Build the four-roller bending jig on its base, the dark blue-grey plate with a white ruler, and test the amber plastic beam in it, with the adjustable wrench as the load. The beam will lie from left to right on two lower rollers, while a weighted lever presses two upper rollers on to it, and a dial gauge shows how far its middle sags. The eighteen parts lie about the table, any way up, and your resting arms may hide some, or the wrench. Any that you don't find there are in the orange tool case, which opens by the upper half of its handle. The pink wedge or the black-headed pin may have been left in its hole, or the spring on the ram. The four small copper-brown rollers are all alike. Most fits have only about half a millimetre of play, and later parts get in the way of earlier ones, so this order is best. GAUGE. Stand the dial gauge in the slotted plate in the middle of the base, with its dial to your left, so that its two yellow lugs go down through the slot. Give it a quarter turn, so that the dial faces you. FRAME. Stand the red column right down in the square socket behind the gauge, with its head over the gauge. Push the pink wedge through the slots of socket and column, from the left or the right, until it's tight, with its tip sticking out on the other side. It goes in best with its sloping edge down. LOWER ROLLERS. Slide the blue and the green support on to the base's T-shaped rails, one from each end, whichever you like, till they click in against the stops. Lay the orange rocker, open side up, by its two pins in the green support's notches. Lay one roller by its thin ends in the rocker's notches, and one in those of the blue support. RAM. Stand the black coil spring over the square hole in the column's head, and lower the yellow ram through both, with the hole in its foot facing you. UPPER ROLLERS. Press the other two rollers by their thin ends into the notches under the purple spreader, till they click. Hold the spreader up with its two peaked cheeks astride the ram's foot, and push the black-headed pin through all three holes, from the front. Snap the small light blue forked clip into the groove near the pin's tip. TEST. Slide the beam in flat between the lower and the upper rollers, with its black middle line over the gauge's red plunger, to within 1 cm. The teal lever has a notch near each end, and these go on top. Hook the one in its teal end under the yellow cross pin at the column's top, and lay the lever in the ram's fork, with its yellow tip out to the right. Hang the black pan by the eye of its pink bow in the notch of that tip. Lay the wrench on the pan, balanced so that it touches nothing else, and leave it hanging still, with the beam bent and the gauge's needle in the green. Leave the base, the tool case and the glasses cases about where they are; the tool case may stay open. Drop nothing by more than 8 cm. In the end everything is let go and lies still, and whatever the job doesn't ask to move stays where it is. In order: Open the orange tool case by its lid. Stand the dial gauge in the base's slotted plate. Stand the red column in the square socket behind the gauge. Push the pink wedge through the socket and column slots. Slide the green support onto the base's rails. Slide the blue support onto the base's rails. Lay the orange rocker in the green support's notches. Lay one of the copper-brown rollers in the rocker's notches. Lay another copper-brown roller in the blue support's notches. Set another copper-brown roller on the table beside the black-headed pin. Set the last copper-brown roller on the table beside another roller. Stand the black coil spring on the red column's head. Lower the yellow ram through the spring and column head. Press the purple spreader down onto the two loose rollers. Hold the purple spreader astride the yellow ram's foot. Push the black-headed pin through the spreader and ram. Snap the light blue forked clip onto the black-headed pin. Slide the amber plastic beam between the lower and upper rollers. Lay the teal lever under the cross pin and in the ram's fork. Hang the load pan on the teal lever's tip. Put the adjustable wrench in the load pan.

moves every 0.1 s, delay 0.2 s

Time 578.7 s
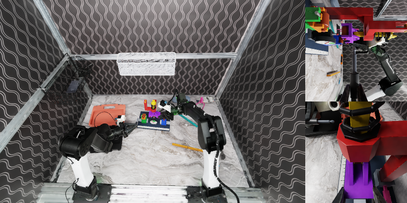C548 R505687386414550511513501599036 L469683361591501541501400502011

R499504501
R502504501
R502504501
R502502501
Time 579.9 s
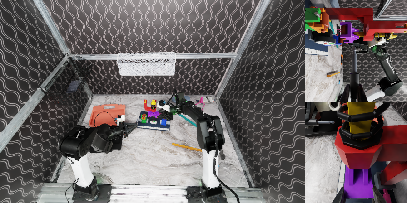C548 R503688386414550510512501599036 L472682362591501541500400501011

L528504506497496501490
L527506506497496502490
L525508507496496502490
L525507507497496502490
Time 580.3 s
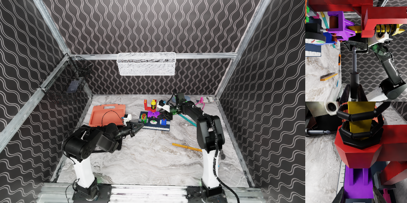C548 R503688386414550510512501599036 L482681361591500541500400500011

L524508505497498502490
L519512505496498502490
L515514506495498502490
L512516505495499502490
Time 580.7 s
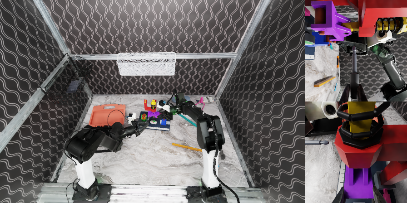C548 R503688386414550510512501599036 L490678362591499542500400498011

L509518506495499503490
L507518507495499503490
L507517508495500503490
L506518506495500502490
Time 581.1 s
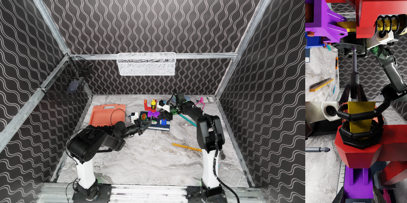C548 R503688386414550510512501599036 L493678363591499542500400498011

L504518506495500502490
L502518506496500502490
L501517505496500502490
L501516504496500502490
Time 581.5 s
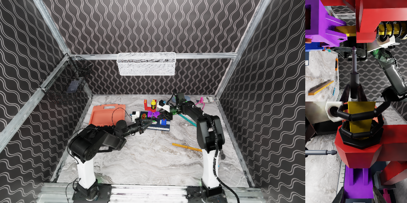C548 R503688386414550510512501599036 L494678365591499542500400498011

L501517501496500502490
L501517501495500502490
L501517501495500502490
L500517501495500502490
L501515501496500502490
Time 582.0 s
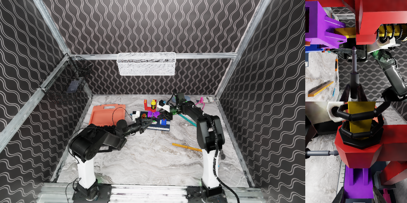C548 R503688386414550510512501599036 L495679366591500542500400499011

L500509501
L500503500
hold
hold
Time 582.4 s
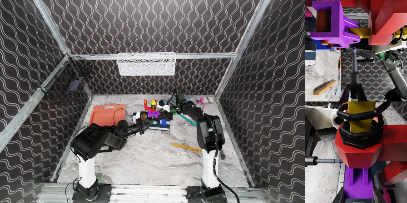C548 R503688386414550510512501599036 L495682366591503542502400502011

hold
L500499501
L501498502501500499490
L501498503
L501500503502499499490
L501500503
L501500503
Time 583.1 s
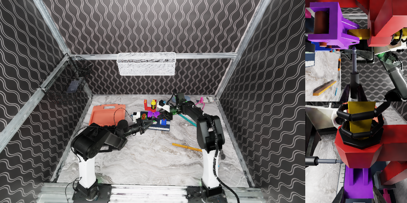C548 R503688386414550510512501599036 L495682367591502542502400502011

L500498504503499499490
L500496504503499498490
L500497504503499498490
L500497504
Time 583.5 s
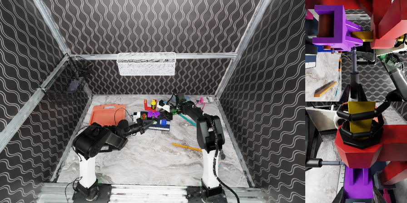C548 R503688386414550510512501599036 L495683368591502542502400502011

L500496504
L500495503
L500495503
L500495502
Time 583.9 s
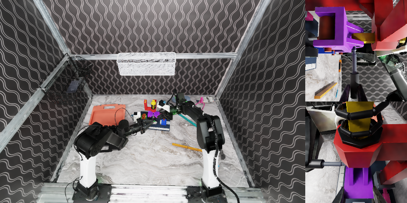C548 R504688386414550510512500599036 L496683368591502542501400501011

L500495502
L499495502
L500495502
L499495501
L499495501
L499496501
hold
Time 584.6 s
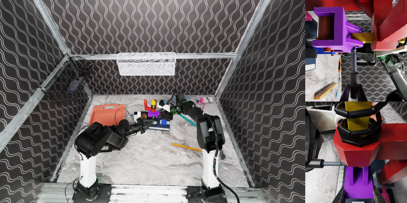C548 R504688386414550511512500599036 L496682369591500542500400500011

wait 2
L499500501
L500501502
L499501505
L498500508500499500490
L498499508
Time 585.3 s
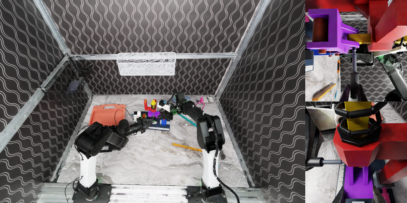C548 R504688386414550511512500599036 L496682369590500543500400499011

L498499509500498500490
L497499510
L496499510500497501490
L496499511500497500490
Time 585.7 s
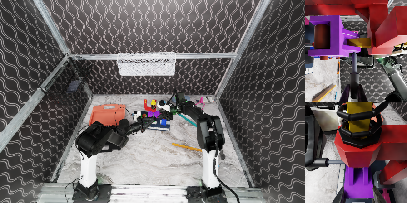C548 R504688386414550510512501599036 L496682370590499543500400499011

L496499512500497500490
L496499513500497500490
L496499514500496500490
L495499513500497501490
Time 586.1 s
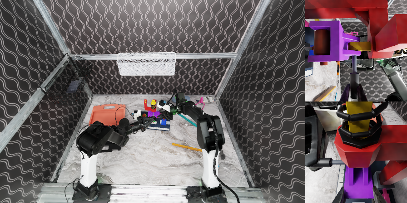C548 R504687386414550510512500599036 L496682372590499543499400499011

L495499513500497501490
L495499513500497501490
L495499513500497500490
L495499513
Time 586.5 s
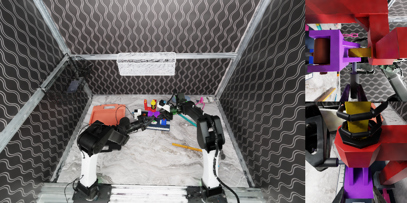C548 R504687386414550510512500599036 L497682374590499544500400499011

L495499513
L495499512
L495499512
L495499512
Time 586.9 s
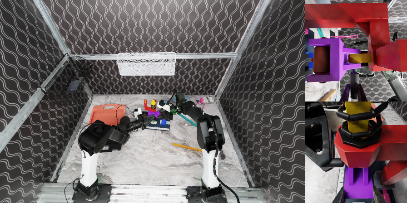C548 R504688386414550510512501599036 L497682376590499544499400499011

L495499512
L494499510
L494499509
L494499508
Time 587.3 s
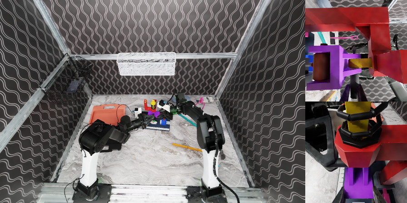C548 R504688386414550510512500599036 L497682377590499544499400499011

L494499508
L494499507
L494499507
L494499507
L495499507501497500490
L495499506501497500490
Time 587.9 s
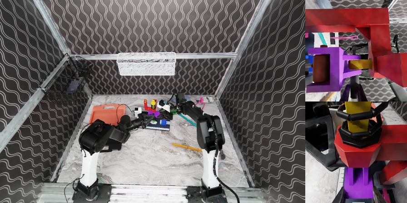C548 R504688386414550510512500599036 L497682377590499544499400499011

L495499506501497500490
L495499505501497500490
L496499505
L496499505
L496499504
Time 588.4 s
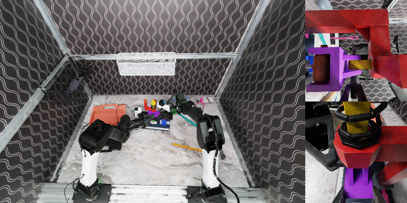C548 R503687387414550511512499599036 L497682378590499544499400499011

L497499504
R499500500 L497499504
R499500501 L497499504
R499500501500500500531 L497499504
R499500501500500500531 L497499504
R499500501500500500528 L497499503
R499498504 L498499503
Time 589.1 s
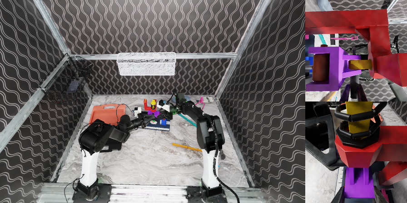C548 R503688386414551510512501599065 L496682378590499544499400499011

R499498505 L498499503
R499498505 L498500503
R499498505 L498499503
R499498505 L498499502
R499498504 L498499503
R499498503 L498500503
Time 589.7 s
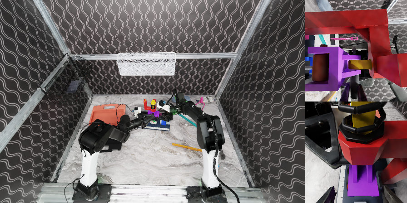C548 R503688386414551510512501599066 L496682378590499544499400499011

R499500502 L498500502
L498499503
L498499502
L498499502
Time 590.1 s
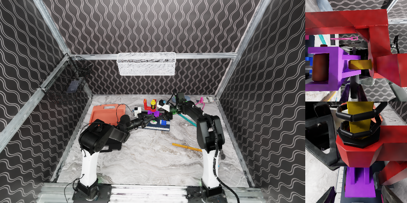C548 R503687387414550511512499599066 L496682378590499544500400499011

L498499502
R503500499 L499500501
R506497498 L501500500500500500490
R510492497498500500500 L501500500500500500514
R512486495 L501500500500500500514
R518481495498502500500 L501499497501500500512
R520478493497503500500 L513502481500507500500
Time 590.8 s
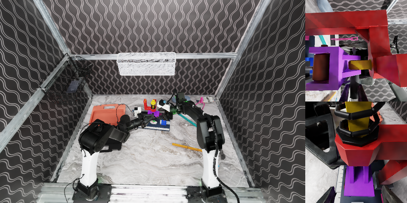C548 R505687387415551511513500599066 L493681382586498550499400497023

R523480487495509500500 L516504471499508501500
R525479483494514500500 L515504464499508501500
R527483475491519499500 L511506456499508503500
R527489476490523498500 L508503451500508505500
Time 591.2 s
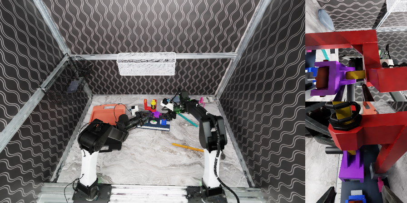C548 R512686385416552514520507598066 L491682382584497554499400496024

R528496476489524498495 L498497450502507510500
R529501477488525497495 L489494453504505515500
R521499486492519498500 L494496461503506513500
R520499487493518498500 L489501465501505515500
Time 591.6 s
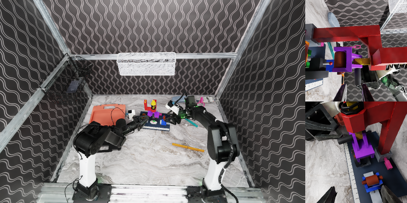C548 R520685376421556524540518590062 L486682374581503558507400495024

R520499485493518498500 L483510466499504518500
R520501482493517498500 L484514465497505518500
R522499482493518498495 L482509465498504518500
R523499482492518497495 L482510464498504518500
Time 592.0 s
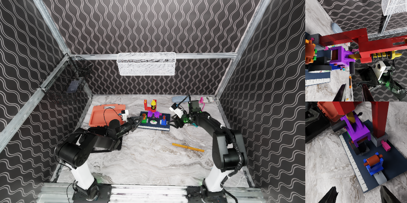C548 R525687371427561531555526579062 L475677371575509566521403489024

R521501482493517497500 L485515463496505516500
R522503480492518497500 L483514464497505517500
R524506477490519497500 L482514464497504518500
R522505479491517498500 L486515465496505516500
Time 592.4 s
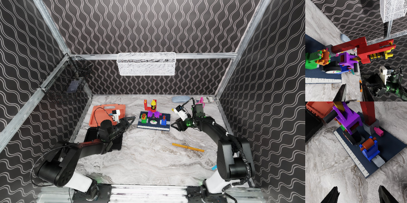C548 R532688365434565537568531566057 L462673368565516574539409486024

R523504479491518497500 L485513464496505516500
R523506476489518497500 L484515465496504517500
R521507476490517497500 L487518466495505515500
R523508475489518497494 L486516466496505515500
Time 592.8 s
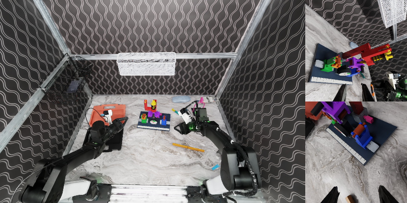C548 R537689361441569541577535553057 L452670365556521580552416485024

R524510473488519497494 L485517467496505516500
R522509475489517497500 L489518468495506513500
R523509473489517497500 L489515468496505514500
R524510472488518497500 L488515469496505514500
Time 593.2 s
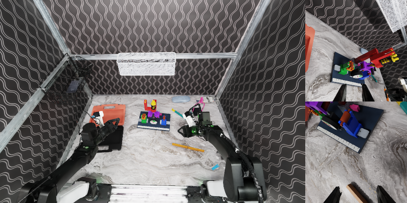C548 R543691355449574543585538536052 L440666361544523586566426486024

R521510473489516497500 L492516471495506512500
R523511471488518496495 L490514472497505512500
R525512468487520496495 L490513473497505512500
R521511473489517497500 L499513477497507509500
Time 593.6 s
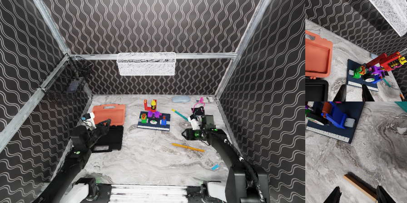C548 R549693348458580543591539516049 L427663357530525592579439490024

R523511471488518496500 L502512479497508507500
R524512469487519496500 L503513482497508506500
R529514464485522496500 L504511483497508504500
R530514461484524496500 L510508485498510502500
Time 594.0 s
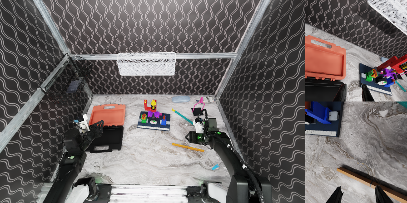C548 R555694343465584542592538499048 L419661354521525595585448495024

R530514461484524496500 L521511488496513499500
R529515460483524495500 L526513490495514497500
R529515459483524495495 L529512491496515496500
R529515459483524495495 L529511491496515496500
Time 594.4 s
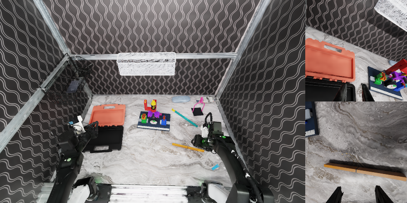C548 R564697334477590537590535473048 L414661353515524596588452498024

R529515458483524495500 L529511491496515496500
R529515458483524496500 L529511491496515496500
R528515458482523496500 L525510492497513496500
R527514458482523496500 L521509493497511497500
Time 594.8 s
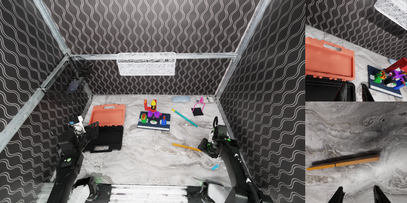C548 R573700324487595527579526445043 L416661352519525595587451495024

R525513459483522496500 L515507495498508497500
R522514460483520496500 L509504497499505498500
R515512467486514497500 L505501499
R512511469487512497500 L502499500
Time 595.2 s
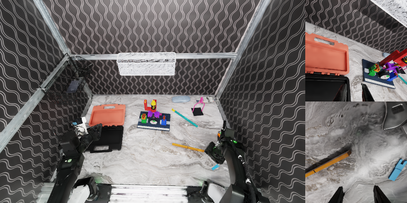C548 R581701318494598519567518428043 L420663350527527593586449490024

R511510471488511497500
R511510472489511498500 L499498501
R509510473489510498500 L499498501
R506509475490508499500 L499498501
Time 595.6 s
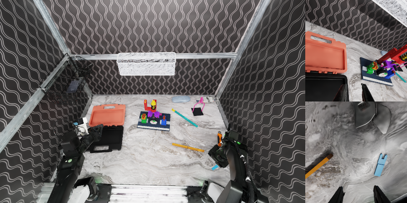C548 R585703313498599512558512419043 L421664350528527592585449489024

R504508477491507499500 L498498501
R504507478491506499500 L498498501
R503507479491505499500 L498498501
R502507479492505499500 L498498501
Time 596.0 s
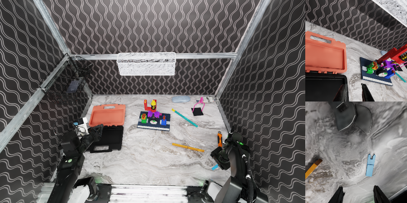C548 R588704310499600508551507414043 L421664350528527592585449489024

R503506480492505499500 L498498501
R501505481493504499500 L498498501
R499505483493502499500 L499498501
R497504484494501500500 L499498501
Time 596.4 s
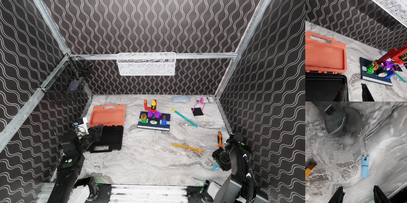C548 R590705308500600506547505412043 L421664350528527592585449489024

R497504484494501500500 L499499500
R497504485494501500500
R497504485494501500500
R497504487495501500500
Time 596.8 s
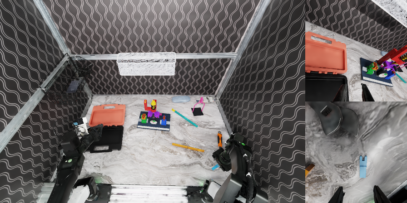C548 R590705308500600505547504412043 L421663350528527592585449489024

R498502490497500500500
R499500495
hold
hold
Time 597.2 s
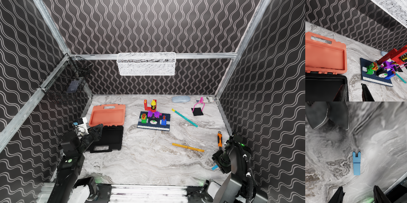C548 R589706304499600500546500411043 L421663350528527592585449489024

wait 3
R499503502
R498505503501499499500
R498505504
R499506505
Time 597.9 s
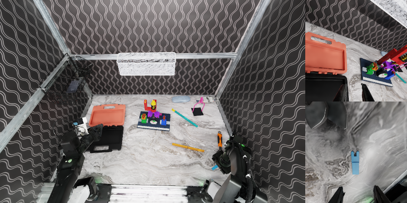C548 R589706304499600500546500411043 L421663350528526592585449489024

R500507507503499499500
R501507506
R501508507
R502508507
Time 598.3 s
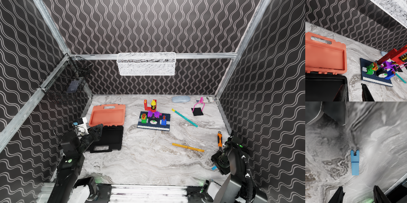C548 R588709303499600500547500412043 L421663350528526592585449489024

R502508507
R502509507
R501510507
R501510506
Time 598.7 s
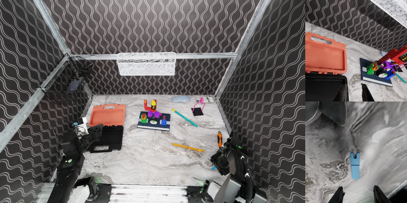C548 R588711304500600500547500412043 L421663350528526592585449489024

R501510506
R502510507
R502509507
R501510507
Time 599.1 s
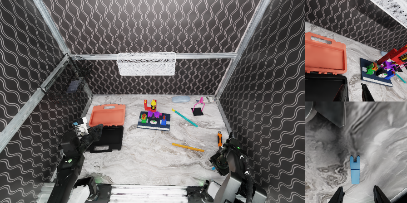C548 R588714304499600500547500412043 L421663350528526592585449489024

R501510506
R501510506
R501509505
R501509505501500500500
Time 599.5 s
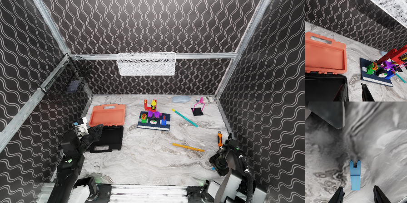C548 R588716303499600500547500412043 L421663350528527592585449489024

R500507504
R500505505
R501503505
R501502505
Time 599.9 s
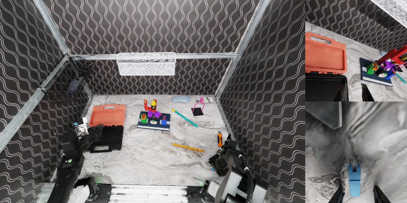C548 R588718303499600500547500412043 L421663350528527592585449489024

R500502504
R500502504
R500502503
R500501502
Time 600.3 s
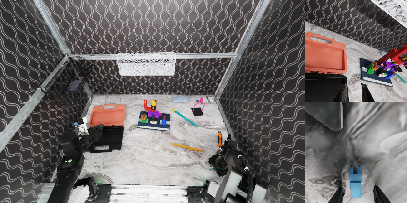C548 R588718304500600500547500412043 L421663350528527592585449489024

R500501502
R500501502500500500460
R500501502500500500460
R499501501500500500479
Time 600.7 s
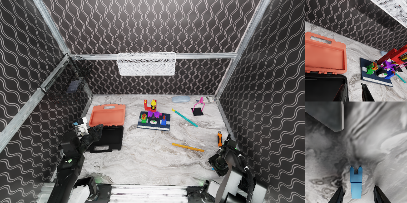C548 R588718304500600501547501412022 L421663350528527592585449489024

R499501500500500500489
R499501500500500500489
R499501500500500501489
hold
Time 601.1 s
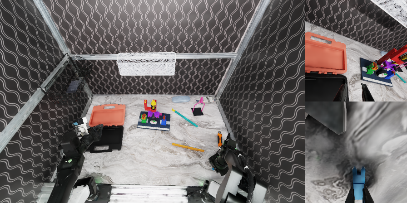C548 R588718305500600501547500412012 L421663350528527592585449489024

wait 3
R498497498499500501490
R497493495498500502490
R493485496
R490477497498499502490
R479474503500494500490
R470476508502490499490
R461484507501487500490
